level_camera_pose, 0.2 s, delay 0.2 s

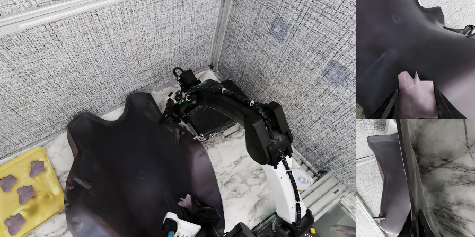R -68 641 384, -78 57 -25, 60 79 -10, 8. L 34 629 86, -34 50 79, 38 -70 61, 50. Camera 752, -1 85 53, 100 1 0
R483660346422557475560579490008 L509657271466550579538430561050

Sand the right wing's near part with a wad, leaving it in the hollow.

R483660346422557475560579490001 L504668268479561576531431565011
